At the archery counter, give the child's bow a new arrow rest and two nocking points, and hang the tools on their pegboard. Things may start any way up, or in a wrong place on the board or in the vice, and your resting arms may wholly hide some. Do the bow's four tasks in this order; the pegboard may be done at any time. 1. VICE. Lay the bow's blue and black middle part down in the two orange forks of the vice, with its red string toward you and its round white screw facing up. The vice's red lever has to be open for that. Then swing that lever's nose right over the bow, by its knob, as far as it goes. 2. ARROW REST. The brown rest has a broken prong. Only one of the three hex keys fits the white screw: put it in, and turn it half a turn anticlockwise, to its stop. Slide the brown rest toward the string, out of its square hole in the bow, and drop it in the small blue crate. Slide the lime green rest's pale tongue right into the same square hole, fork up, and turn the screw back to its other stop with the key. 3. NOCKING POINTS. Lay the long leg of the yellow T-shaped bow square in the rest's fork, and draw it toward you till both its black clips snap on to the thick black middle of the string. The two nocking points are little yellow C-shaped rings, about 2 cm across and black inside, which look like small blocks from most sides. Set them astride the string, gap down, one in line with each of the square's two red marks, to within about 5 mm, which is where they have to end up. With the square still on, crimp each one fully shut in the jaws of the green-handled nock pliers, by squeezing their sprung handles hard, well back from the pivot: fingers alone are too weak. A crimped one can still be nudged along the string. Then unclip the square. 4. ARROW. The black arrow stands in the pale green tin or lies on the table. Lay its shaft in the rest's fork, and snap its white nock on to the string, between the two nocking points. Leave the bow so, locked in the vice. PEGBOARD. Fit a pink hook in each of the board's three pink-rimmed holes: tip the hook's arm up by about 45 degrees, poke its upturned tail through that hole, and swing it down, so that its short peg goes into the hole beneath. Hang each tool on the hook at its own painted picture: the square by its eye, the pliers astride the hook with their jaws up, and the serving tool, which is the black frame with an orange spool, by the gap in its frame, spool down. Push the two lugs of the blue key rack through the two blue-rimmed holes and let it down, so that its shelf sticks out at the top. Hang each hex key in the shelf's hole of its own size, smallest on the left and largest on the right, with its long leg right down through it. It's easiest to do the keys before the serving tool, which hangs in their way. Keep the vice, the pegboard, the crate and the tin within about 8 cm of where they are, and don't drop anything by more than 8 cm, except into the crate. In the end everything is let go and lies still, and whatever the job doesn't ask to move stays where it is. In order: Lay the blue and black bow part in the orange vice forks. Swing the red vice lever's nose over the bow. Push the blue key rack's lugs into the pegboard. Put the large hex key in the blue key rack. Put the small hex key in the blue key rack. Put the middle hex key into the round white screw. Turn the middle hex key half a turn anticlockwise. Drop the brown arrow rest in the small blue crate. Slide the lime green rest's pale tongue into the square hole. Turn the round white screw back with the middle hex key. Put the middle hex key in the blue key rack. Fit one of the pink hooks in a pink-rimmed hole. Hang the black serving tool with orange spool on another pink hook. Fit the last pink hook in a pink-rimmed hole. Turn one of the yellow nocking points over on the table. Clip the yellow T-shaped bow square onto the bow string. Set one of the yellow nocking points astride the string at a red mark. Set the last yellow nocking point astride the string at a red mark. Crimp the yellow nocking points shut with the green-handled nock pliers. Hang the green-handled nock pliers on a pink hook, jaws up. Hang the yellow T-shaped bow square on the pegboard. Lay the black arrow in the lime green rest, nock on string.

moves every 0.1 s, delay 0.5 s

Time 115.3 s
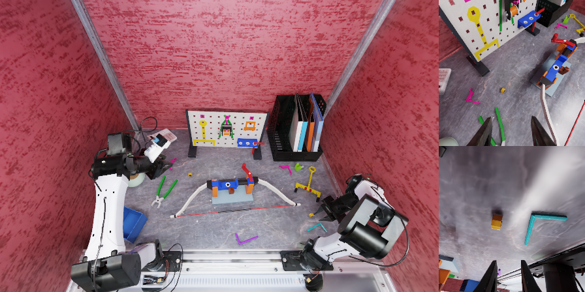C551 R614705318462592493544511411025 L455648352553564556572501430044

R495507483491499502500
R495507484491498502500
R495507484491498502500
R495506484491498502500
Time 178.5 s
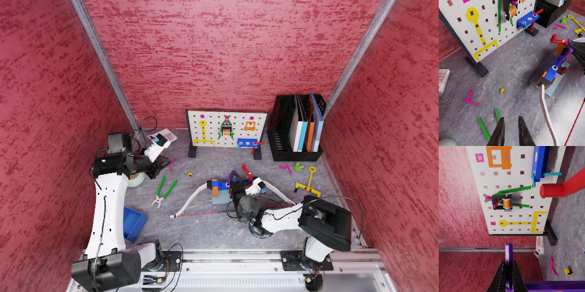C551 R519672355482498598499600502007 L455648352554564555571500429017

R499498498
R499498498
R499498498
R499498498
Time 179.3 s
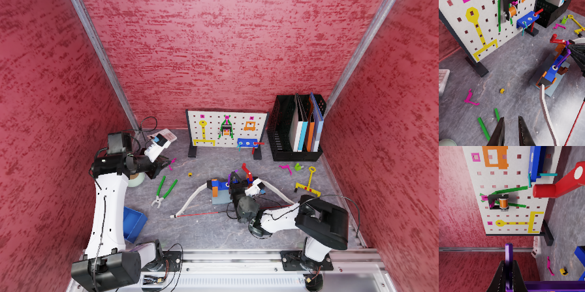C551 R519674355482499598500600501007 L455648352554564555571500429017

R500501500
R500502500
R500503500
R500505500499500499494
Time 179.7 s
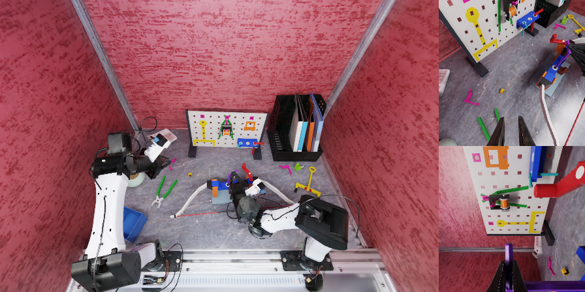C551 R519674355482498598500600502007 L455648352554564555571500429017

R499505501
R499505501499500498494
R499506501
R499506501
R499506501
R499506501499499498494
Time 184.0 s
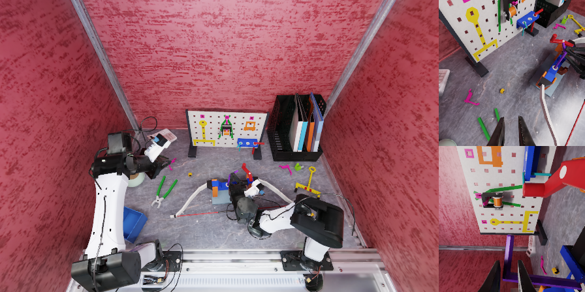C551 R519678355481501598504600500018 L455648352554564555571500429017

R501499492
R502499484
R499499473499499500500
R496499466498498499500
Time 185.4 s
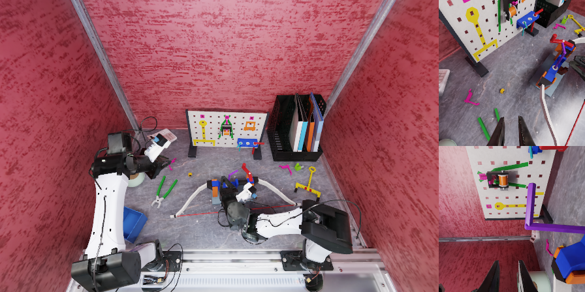C551 R507671348475504597501600497022 L455648352554564555571500429017

R474520516482489481505
R475519516479487480506
R480521513477487479500
R489527505475487478505
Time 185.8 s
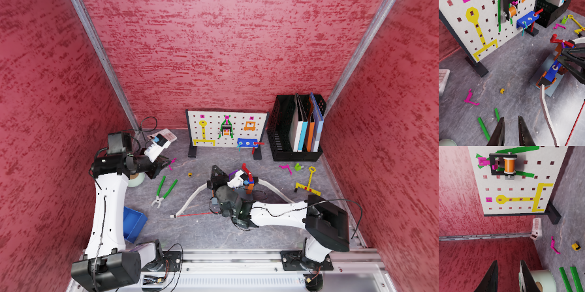C551 R498664356471510595506599491023 L455648352554564555571500429017

R494533500473487477500
R504536494472488478500
R511536492471490478500
R520534488470492479505
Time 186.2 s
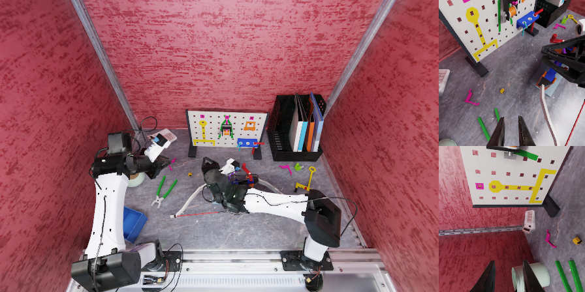C551 R489660363464525590517596480030 L455648352554564555571500429017

R525532485470493480505
R533531481469494481506
R539530479469496481500
R543528476468498481500
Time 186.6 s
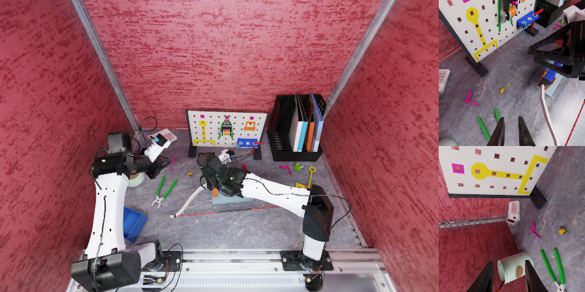C551 R485661365460547578533587464034 L455648352554564555571500429017

R546526473468499482500
R548525470469500482500
R549524469470501483500
R545523469471502484500
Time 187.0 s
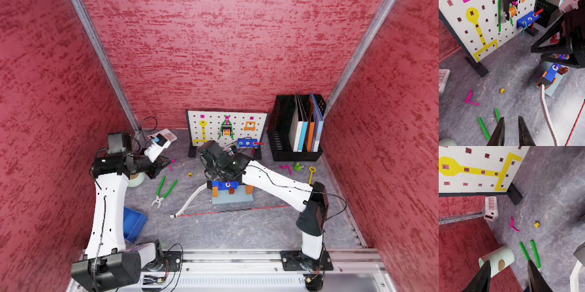C551 R490663364463569562547571448040 L455648352554564555571500429017

R542523469473502485500
R536526469474502485500
R532528469475502485500
R523522476481501488500
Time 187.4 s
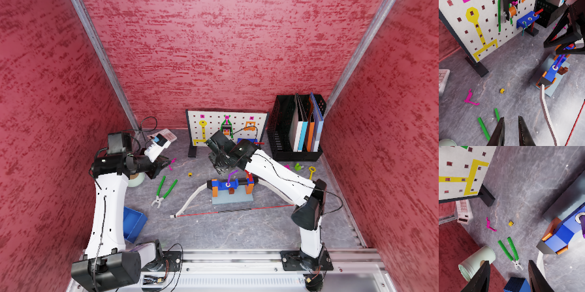C551 R501665361472586543554551433041 L455648352554564555571500429017

R518522482485501490500
R513521487488501492500
R510522491490501493500
R509524493491501492500
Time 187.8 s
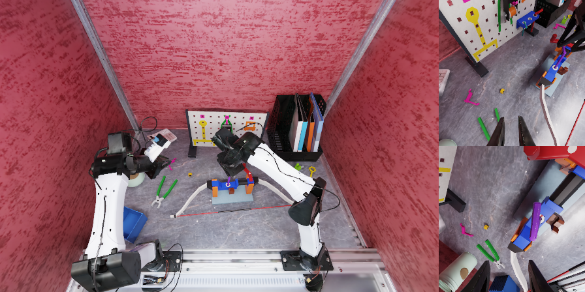C551 R511669355482595524557530423041 L455648352554564555571500429017

R509522494492501492500
R509522494493501493500
R509521494493501493500
R509520494493501493500
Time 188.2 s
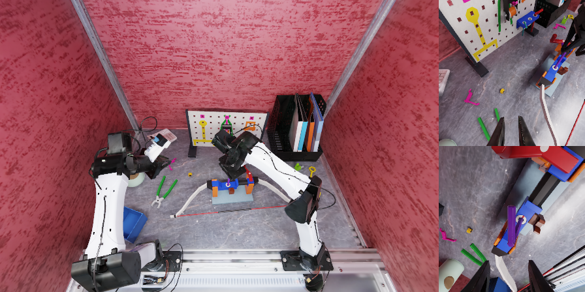C551 R513673352487598514558519421041 L455648352554564555571500429017

R508520495493501494500
R508519496494501494500
R508517495494501494500
R509515495495501494500
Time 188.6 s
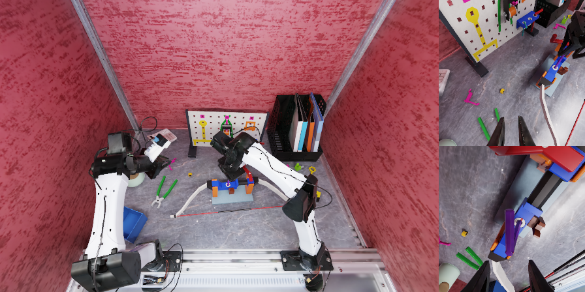C551 R513676352490599511558515420041 L455648352554564555571500429017

R509514495495501494500
R509513494495501494500
R509513494495501494500
R509511495495501495495
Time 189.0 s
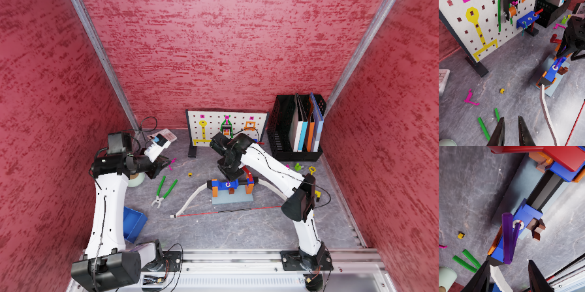C551 R513678352491599510559513420041 L455648352554564555571500429017

R507508496496501496495
R506503497498500498500
R504500497
R502499498
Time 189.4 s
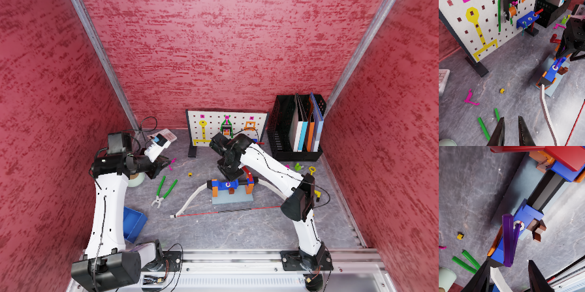C551 R513679352491599509559512420041 L455648352554564555571500429017

R500496500
R500495500501500501463
R500495500501500501463
R499495500501500501486
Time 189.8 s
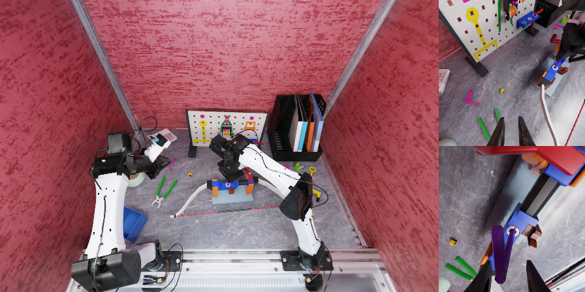C551 R514682351495600506558508419037 L455648352554564555571500429017

R499495500501500501493
R500495500501500501493
R500495500501500501493
R499495500
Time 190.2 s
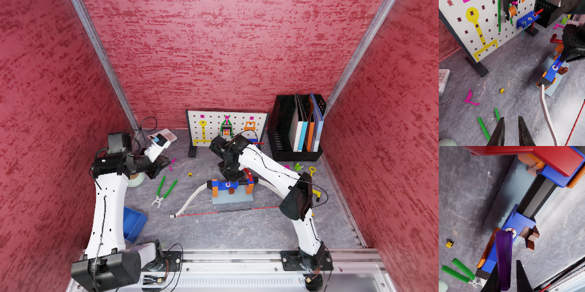C551 R515683351496600505558506419011 L455648352554564555571500429017

R499495500
R500495500
R500496500
R500497500
R500497500
R500498500
hold
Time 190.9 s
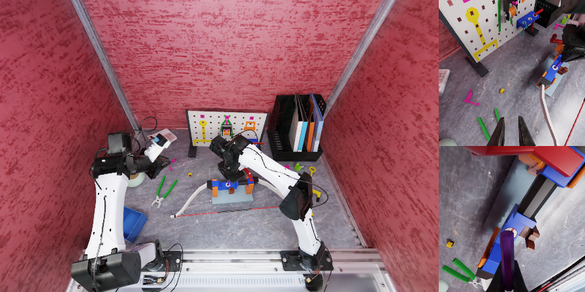C551 R515683351496600505558507419008 L455648352554564555571500429017

hold
hold
hold
hold
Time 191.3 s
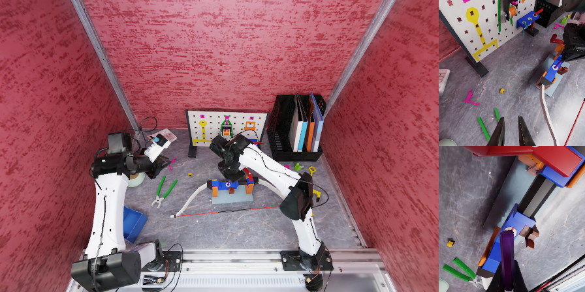C551 R515682351496600506558507419008 L455648352554564555571500429017

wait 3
R499501500501479498493
R499501500502458497493
R499501500503440496493
R499501500503431495493
R499501500503426495493
R498501501504424495493
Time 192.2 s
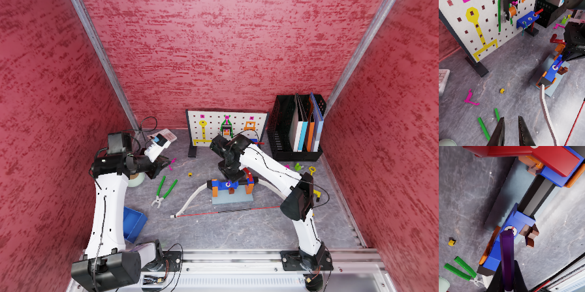C551 R515682351495600506559508420008 L455648352554564555571500429017

R498501501504422495493
R498501501504421495493
R497501501504421495493
R497501501504421495493
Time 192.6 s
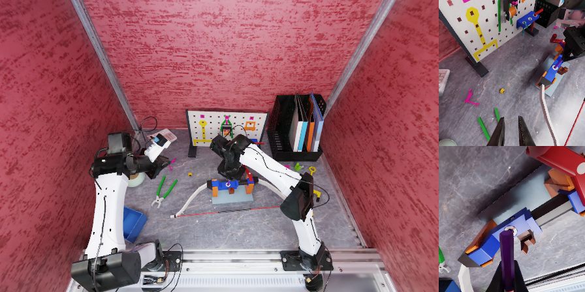C551 R515682351496600506591506458008 L455648352554564555571500429017

R496501501504421496493
R496501501504421496493
R496501500503421496493
R496501500503420496493
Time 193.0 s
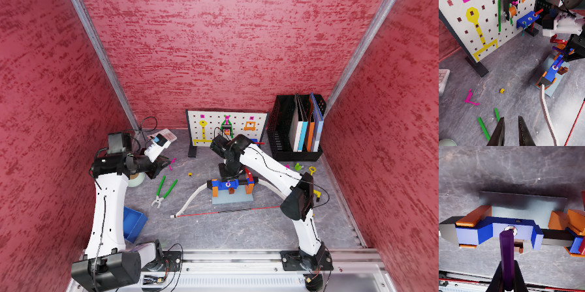C551 R516682351496600505596502528008 L455648352554564555571500429017

R496501499503420495493
R495501500503420496493
R495501499503421496493
R496501499503421496493
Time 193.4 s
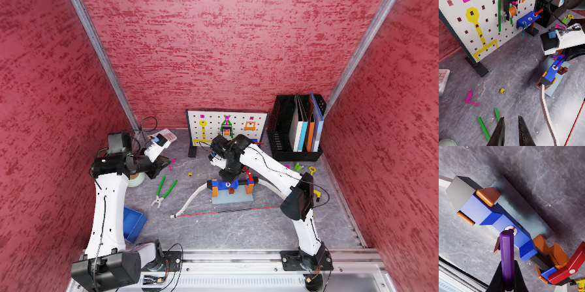C551 R516682351497600506553496585008 L455648352554564555571500429017

R495501499502441497493
R496501498501462498493
R496501498500479500493
R497501498499488500493
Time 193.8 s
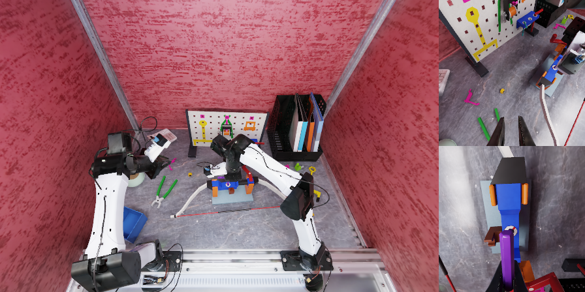C551 R516682351497600507482493598008 L455648352554564555571500429017

R497501498499493500493
R496501498499495501493
R497501498499497501493
R497501499
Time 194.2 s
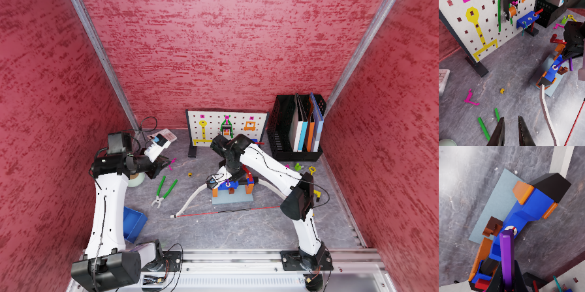C551 R516682352497600508436492576008 L455648352554564555571500429017

R497501499
R498501499
R498501499
R498501499
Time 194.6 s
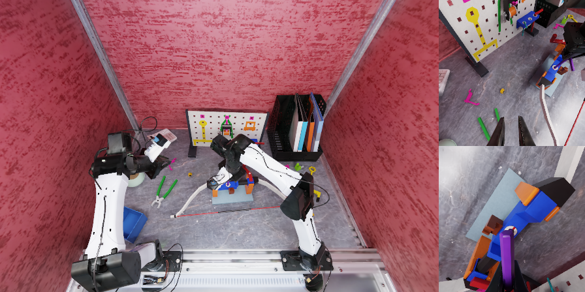C551 R516682352497600508431492572008 L455648352554564555571500429017

R497501499
R498501499
R498501499
R498501499
R498501499
R498501499499500500527
R498501499499500500527
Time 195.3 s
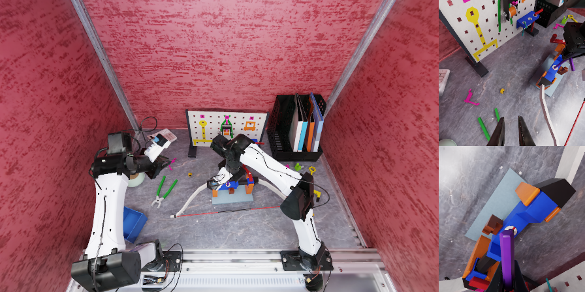C551 R516682352497600507430492571008 L455648352554564555571500429017

R499502500500501500520
R504507500500501496500
R506508501500501496500
R506508501500501496500
R506507501500501496500
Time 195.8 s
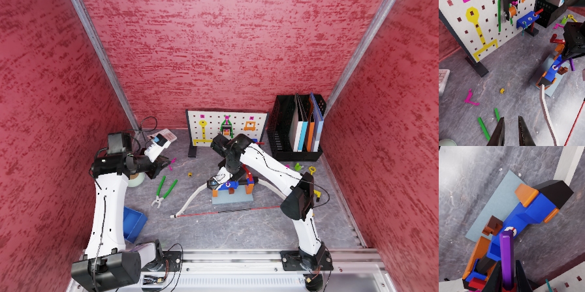C551 R515681351494600507430491571023 L455648352554564555571500429017

R504504502501501497500
R502502502
R501502501
hold
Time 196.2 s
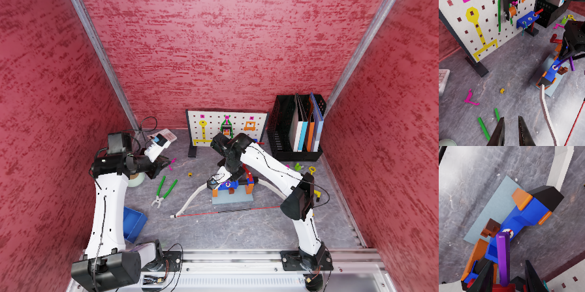C551 R514680351493600506430491571033 L455648352554564555571500429017

hold
hold
hold
hold
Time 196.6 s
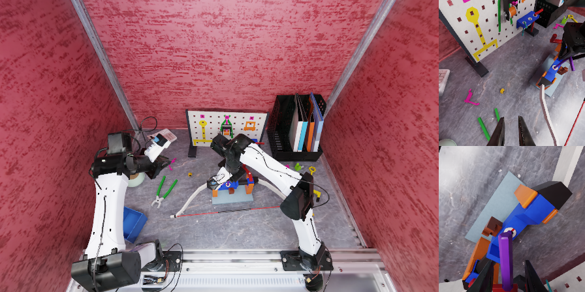C551 R515681351495600507430492571033 L455648352554564555571500429017

R502490500500506502500
R505480499501512503500
R507472503504517505500
R508464507506520507500
R510460515510522509500
R511456520514524510500
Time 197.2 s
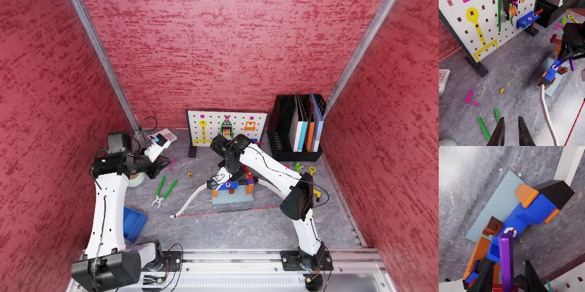C551 R516682351496600507431492572033 L455648352554564555571500429017

R514455525516525511500
R514455528518526512500
R514459529517527512500
R515462529517527512500
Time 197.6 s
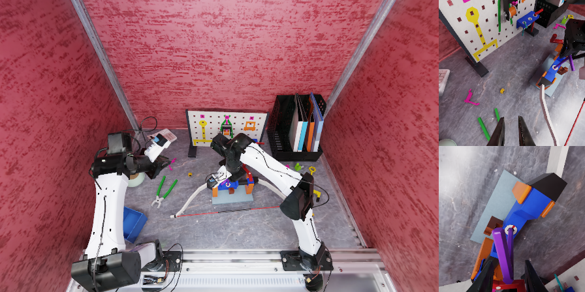C551 R516680352496600508441491580033 L455648352554564555571500429017

R517467529516528512500 L509504504494496501500
R518470528515528512500 L518508508487492502500
R519471528515528512500 L526508512483488504506
R519470528515528512500 L527506515482483506506
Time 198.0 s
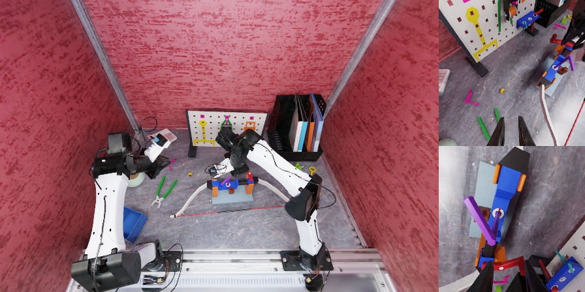C551 R520672357494598519462480590033 L455648352554564555571500429017

R520472528515529512500 L526504515483477507506
R521473527515529512500 L527504514484474508500
R522476526515528511500 L529503512487471508505
R523476525515528511500 L530503511491469508500
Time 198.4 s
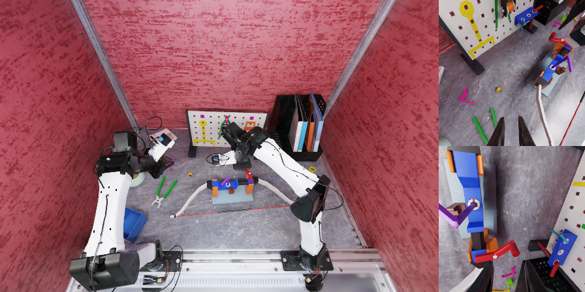C551 R524668364494595531487469594033 L459649353553568551572496430018

R517476521514522510500 L518503508494473506500
R517476520514521510500 L517502507498473505500
R518477519514520510500 L520501507500473504500
R518477518513519509500 L524499506501476504500
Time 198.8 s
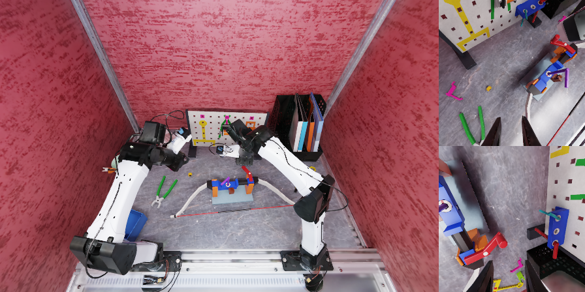C551 R530667370499592539514461591033 L473650357543578545580491441025

R519478519513520509500 L529500503503477503507
R518478519514520509500 L527502502505476502507
R518481517513519509500 L527502500506477502500
R515479514512515508500 L518500503506481501500
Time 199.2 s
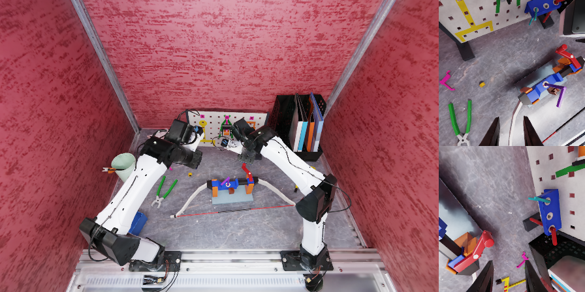C551 R534668375504590544534457584033 L483651358529583547591492458028

R513477513512513508505 L512499505507483500500
R512475512513511507505 L510499503508485500500
R512477511512511507500 L512499502508487500500
R512477511511510506500 L514502501507490500500
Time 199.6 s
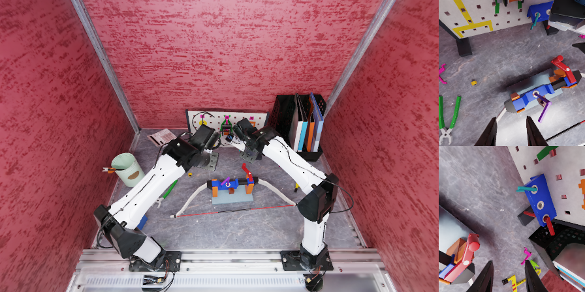C551 R539669379509588547550455574033 L496653356519584551596495473034

R510476511511509506500 L510503504506491500500
R509477511511508505500 L507502505506492500500
R509478510510507505500 L507502504505493501500
R509478509510506505500 L507504503504493501500
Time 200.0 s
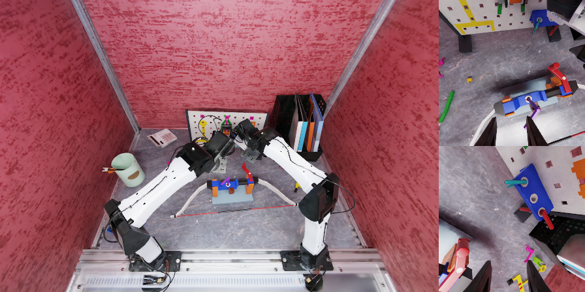C551 R542670380512586549559454567038 L502654355513582556599496484034

R509478509510506505500 L508505502504494502500
R509477509510506505500 L507503502505494502500
R507475508510505505500 L504501503505495501500
R506475508510504504500 L501499505504496501500
